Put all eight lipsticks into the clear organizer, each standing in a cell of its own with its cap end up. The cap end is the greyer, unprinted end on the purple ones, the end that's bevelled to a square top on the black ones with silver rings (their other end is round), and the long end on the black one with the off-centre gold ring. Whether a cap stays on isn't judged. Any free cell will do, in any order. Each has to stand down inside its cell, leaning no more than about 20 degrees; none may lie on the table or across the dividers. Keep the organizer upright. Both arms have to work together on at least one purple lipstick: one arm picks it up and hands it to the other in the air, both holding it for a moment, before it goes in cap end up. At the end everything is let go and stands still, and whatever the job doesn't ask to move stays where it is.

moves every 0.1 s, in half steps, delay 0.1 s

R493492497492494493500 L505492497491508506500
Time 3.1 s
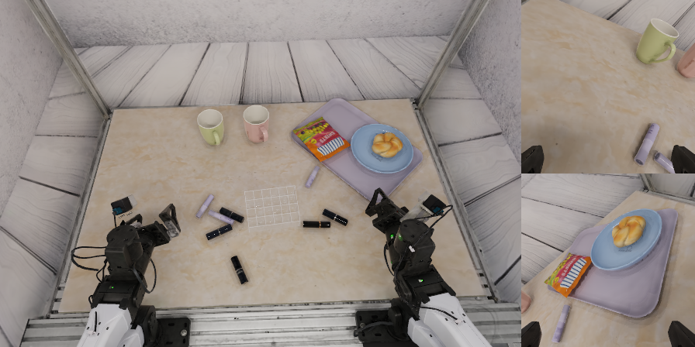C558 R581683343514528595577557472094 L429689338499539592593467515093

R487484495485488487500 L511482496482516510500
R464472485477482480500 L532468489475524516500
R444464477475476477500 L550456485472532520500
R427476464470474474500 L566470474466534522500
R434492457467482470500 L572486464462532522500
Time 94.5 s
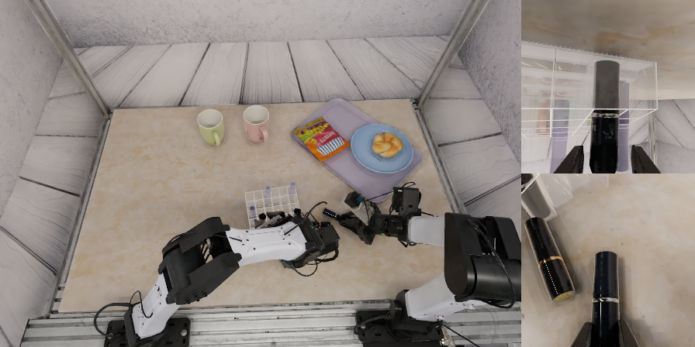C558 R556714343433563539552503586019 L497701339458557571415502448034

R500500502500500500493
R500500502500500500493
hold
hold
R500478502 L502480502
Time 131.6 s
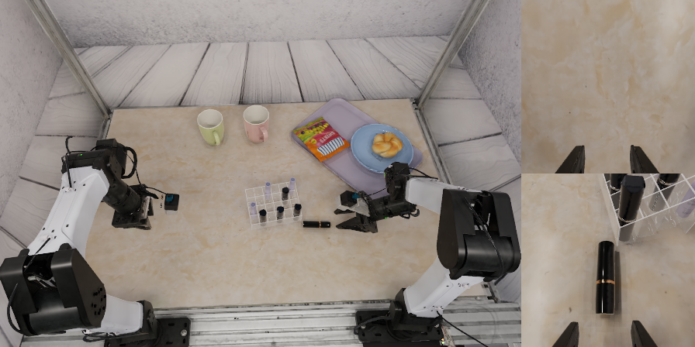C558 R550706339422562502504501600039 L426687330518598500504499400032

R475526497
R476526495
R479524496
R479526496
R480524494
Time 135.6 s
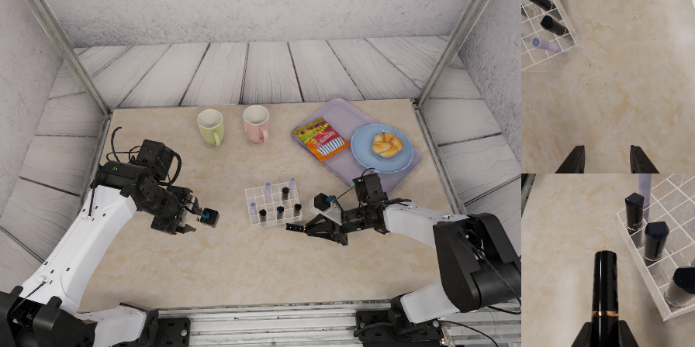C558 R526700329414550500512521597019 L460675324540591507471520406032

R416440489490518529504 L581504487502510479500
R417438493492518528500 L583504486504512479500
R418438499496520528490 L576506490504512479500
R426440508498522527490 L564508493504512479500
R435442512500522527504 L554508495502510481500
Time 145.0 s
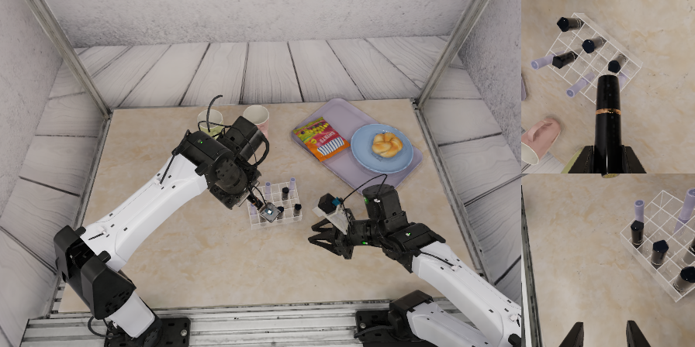C558 R529684320421558519538522590032 L489667341519595524434530432019

R574522484493500458500 L484516559522514557490
R570520483493500458500 L486524558524514554490
R562516483494500460500 L485534554526514554490
R556516484494500462500 L486534552527514550490
R542518485492500471500 L489522543522510538490
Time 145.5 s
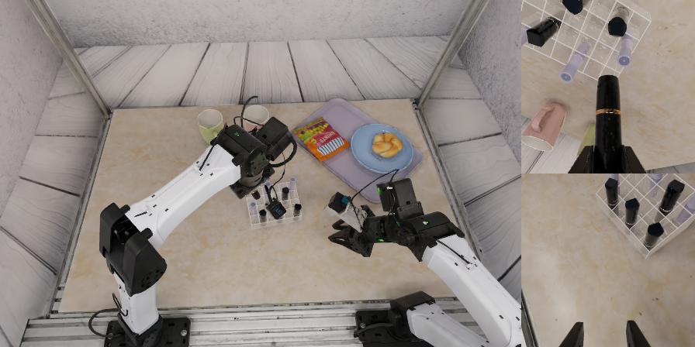C558 R541683321437574523545511589032 L489673351493594535421516441019

R534516487493502475500 L491522535519510533490
R526516488493502477500 L489524527517508531490
R521512492493502479500 L490528522514508530490
R517510492494502483500 L492528518512508528490
R512510491493500485500 L492524518511506524490
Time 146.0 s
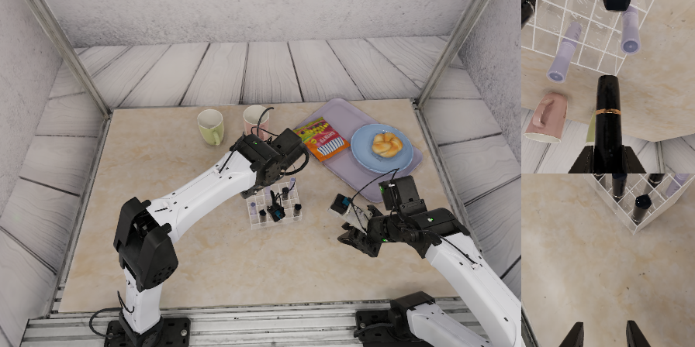C558 R547684320449582524548504588032 L489678355480587545416508446019

R510512490493500487500 L491520514510506520490
R506510491493500487500 L490520512510506520490
R504510491494500489500 L490520508508506521490
R504510491494502489500 L491518508508504521490
R505510493492504491500 L491514508506504517490
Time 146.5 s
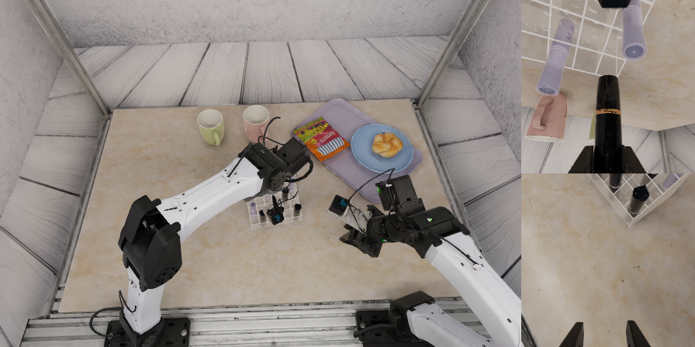C558 R548684320454585525548499588032 L489681357475583550414505449019

R504510491491502494500 L491510506503502514490
R503508493491502498500 L489506504502502512490
R502510491491502498500 L489504504502502510490
R501510494492502500500 L489506504500502510490
R501506494494502499500 L490504502500502510490
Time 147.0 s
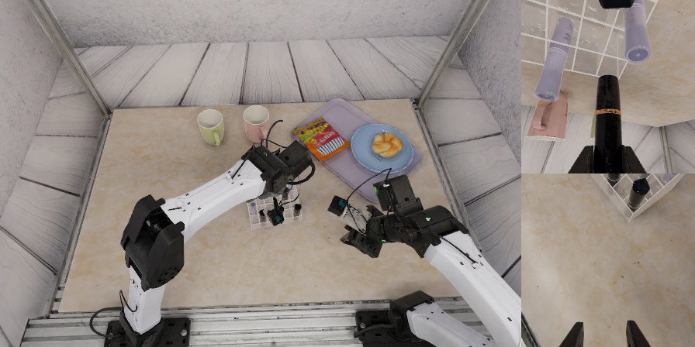C558 R548684320457587524548500587032 L490682358473581552414504450019

R499504496 L490504502500502508490
L492504500500500508490
L494502499
L496502499
hold
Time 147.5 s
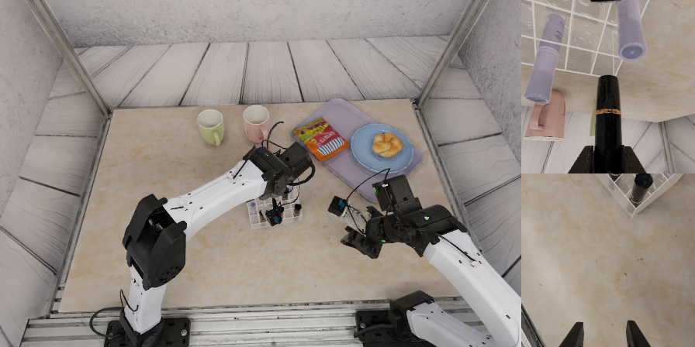C558 R548685319458588523549501587032 L489683358470580552413500450019

hold
L502496500
L502496500
L502496502
L502496502
L502496502
L502496502
L504500501
L506506501501500496490
L506508501
L508510500
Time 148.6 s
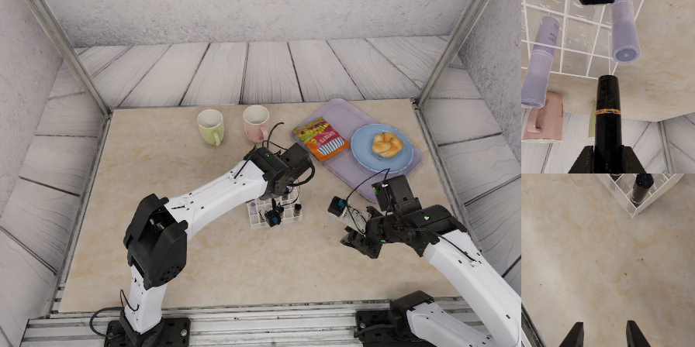C558 R548685319457588523549502587032 L488683358469580552413499450019

L506512501
L506514499499500496490
L504518499
L502522500
L500524498
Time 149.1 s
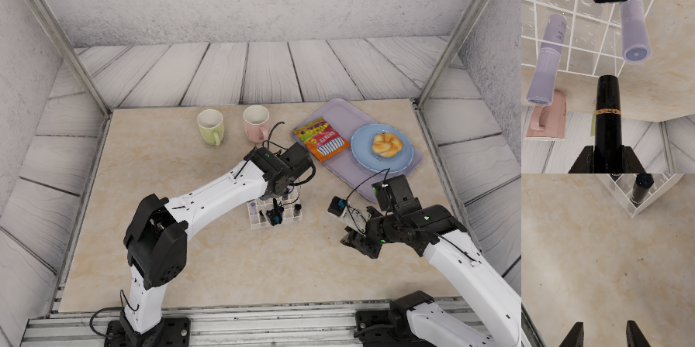C558 R548685319457588523549502587032 L489683358470579553413501450019

L500524498
L500520498
L500518498
L500516498
L500516498
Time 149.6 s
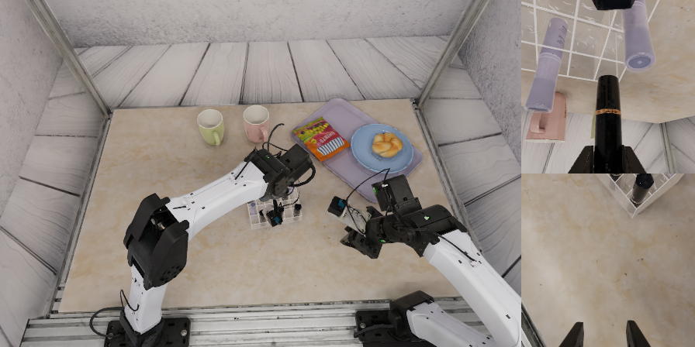C558 R548685319457588523549502587032 L489684359471579553413501450019

L498516498
L497516497
L497514497
L500510498
hold
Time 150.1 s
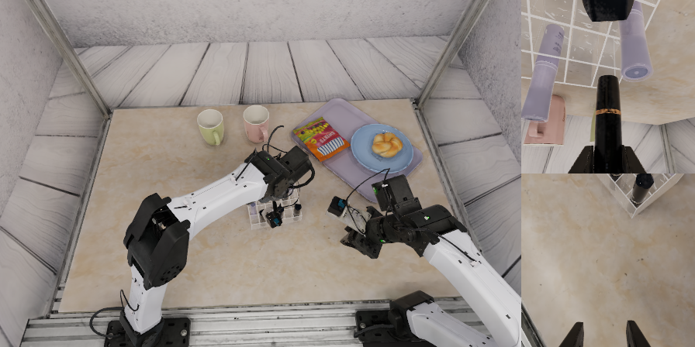C558 R548685319457588523549502587032 L489686358470580553413501450019

hold
hold
hold
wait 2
L495502503502500502490
L491504508
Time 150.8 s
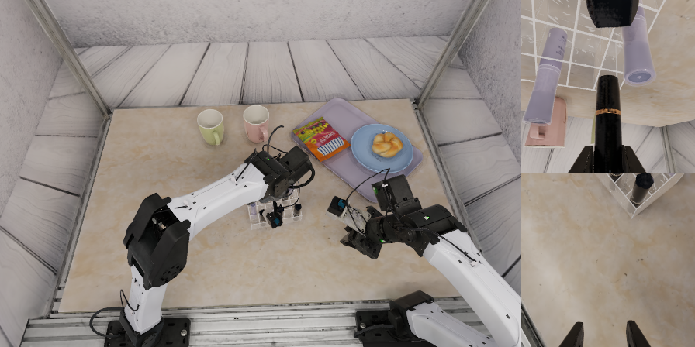C558 R548685319457588523549501587032 L489687358471580552413501450019

L492502510505500503490
L495498513507500503490
L494500511507498503490
L494504509
L495508507
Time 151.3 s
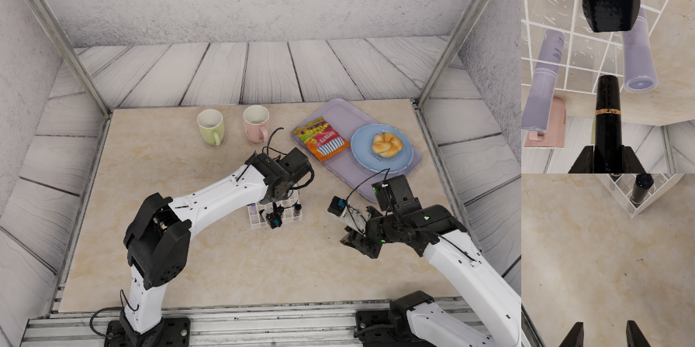C558 R548685319457588523549501587032 L489688359471579553413501451019

L495510507
L495506507
L495502507
L495500507
L495498507
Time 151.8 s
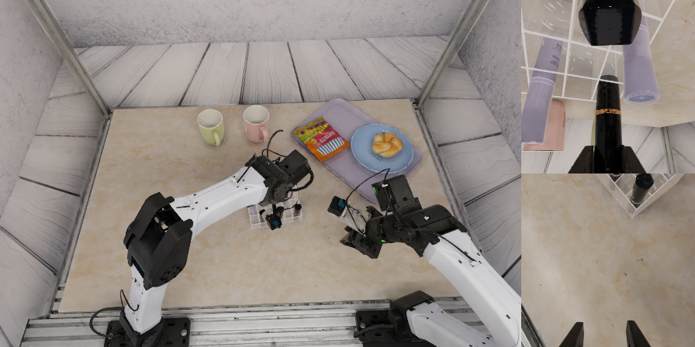C558 R548685319457588523549501587032 L489690359471579553413501451019

L495498507
L495498507
L495498507
L495498505
L497498505
L497498503
L497498503
L497498503
hold
L500506498498500500490
L501512496
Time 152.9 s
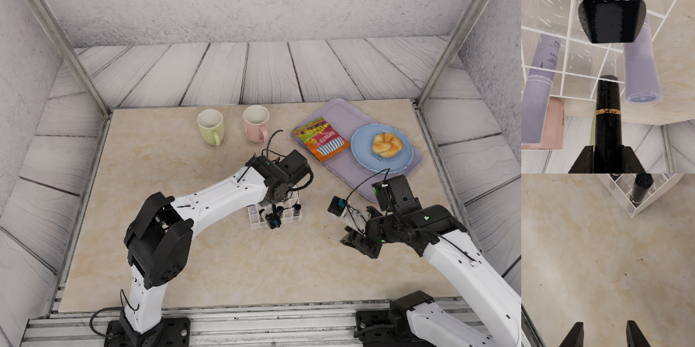C558 R548685319457588523549501587032 L489690359470578554413501450019

L503514493
L503520495
L503520495
L503522495
L503522495
L503516495
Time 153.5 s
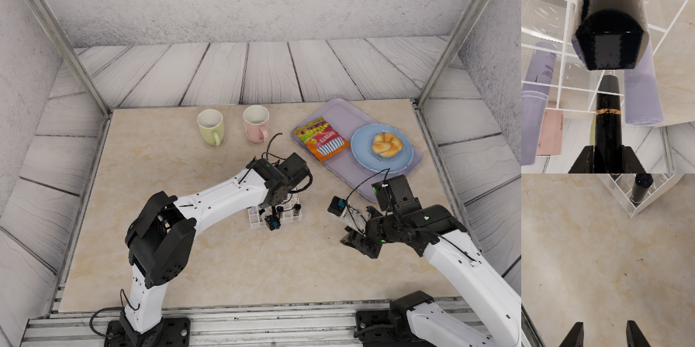C558 R548685319457588523549501587032 L488693359469578554413501450019

L503510495
L505506495
L503504495
L503504495
L503504495
L503504495
L503504495
L503502495
L503502495
L501502496
hold
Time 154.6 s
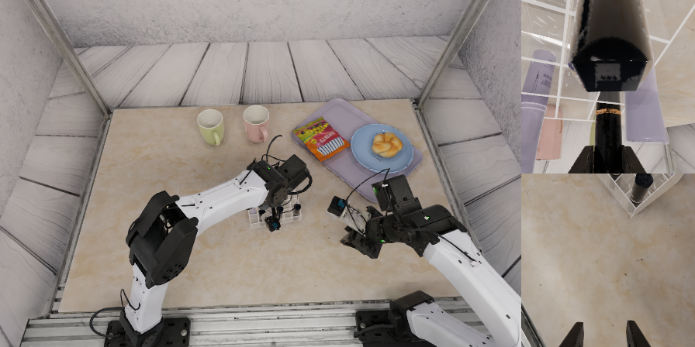C558 R548685319457588523549501587032 L488694359469578554413501450019

L500500498498500498514
L500500498498500500514
L500500498498502500511
hold
hold
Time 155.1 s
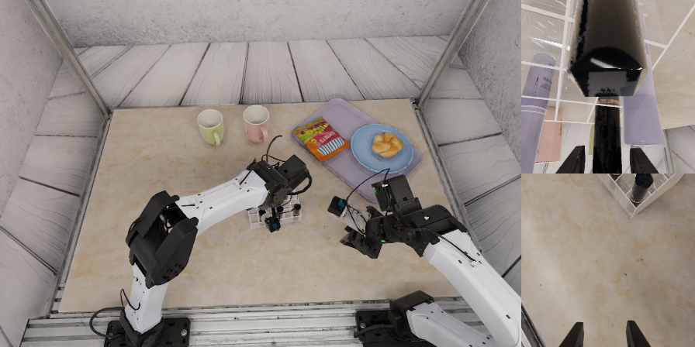C558 R548685319457588523549501587032 L488694359470579553413501450032

hold
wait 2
L500478500
L500460502
L502434502
L505412505
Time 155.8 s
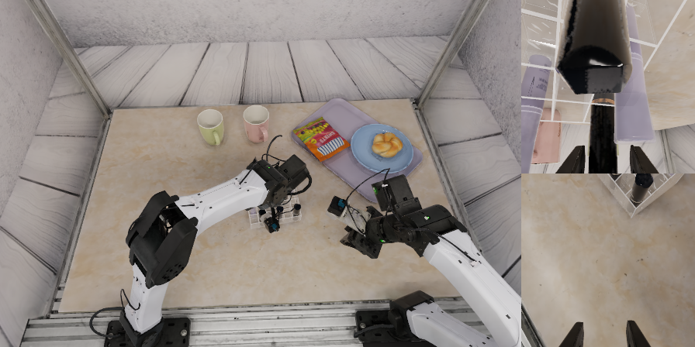C558 R548685319457588523549501587032 L488693358469579552413499450032

L513408483
L518412459
L515432454
L514448460
L506460472
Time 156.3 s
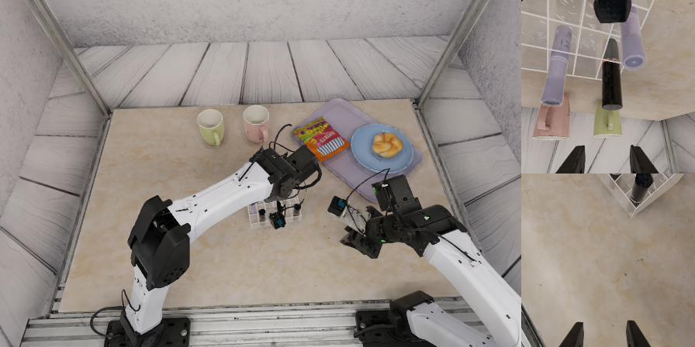C558 R548685319457588523549501587032 L492681355470580552412498452032

L502462481505494497500
L507462484507496494500
L511464483507496494500
L508466488507498494500
L507466494509498494500
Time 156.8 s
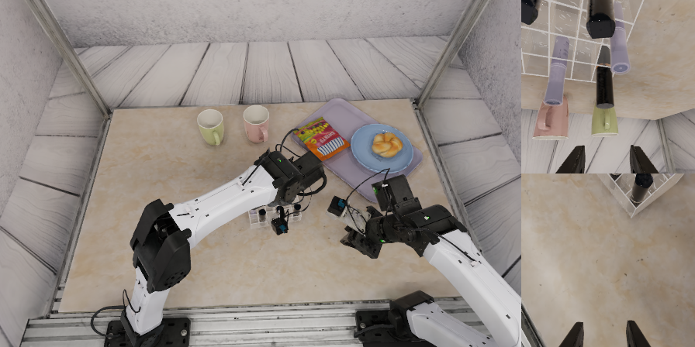C558 R548685319457588523549501587032 L492679351468580551413497451032

L504470499507498494500
L502470502509498494500
L504470501509498494500
L504472501509498494500
L504472501507498494500
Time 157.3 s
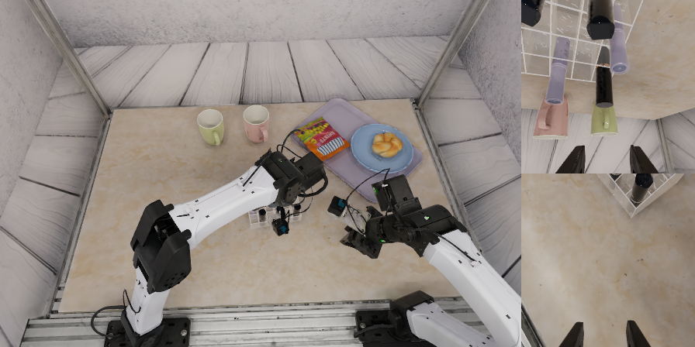C558 R548685319457588523549501587032 L493679350468580551413497451032

L500476502507498496500
L498482502
L498490500
L500498500
hold
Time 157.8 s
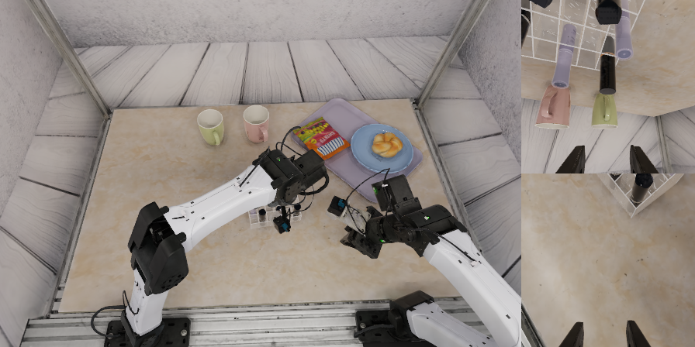C558 R548685319457588523549501587032 L493675351470579554414501450032

hold
L500504502
L500504502
hold
hold
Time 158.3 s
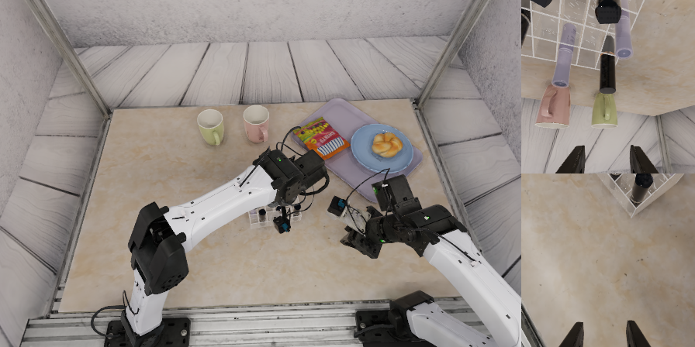C558 R548685319457588523549501587032 L493675351469579554414501450032

hold
hold
hold
hold
hold
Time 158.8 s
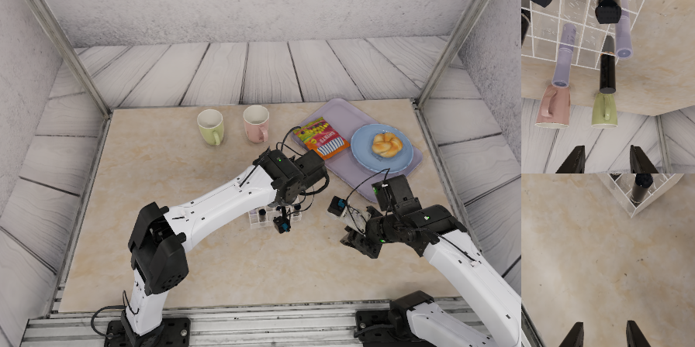C558 R548685319457588523549501587032 L493675351469579554414501450032

hold
hold
hold
hold
hold
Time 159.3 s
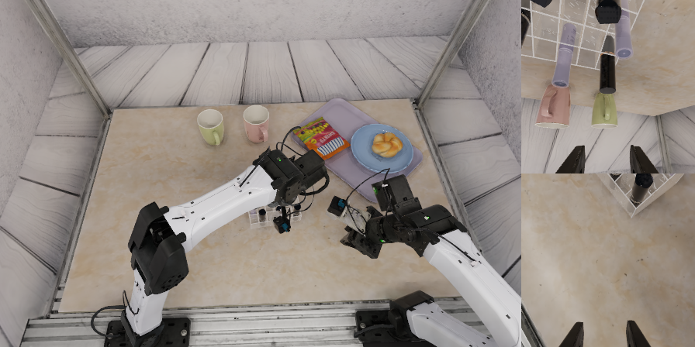C558 R548685319457588523549501587032 L493675351469579554414501450032

done
